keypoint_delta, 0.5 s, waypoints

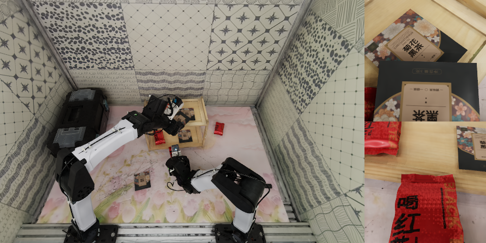R -15 835 427, -19 55 81, 97 -3 25, 50. L -16 643 514, 54 66 53, 71 -2 -70, 74. Camera 882, 1 78 63, 100 -2 0

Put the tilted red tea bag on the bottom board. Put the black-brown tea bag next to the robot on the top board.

R495494507501491504488495501 L507484508501486522506483510
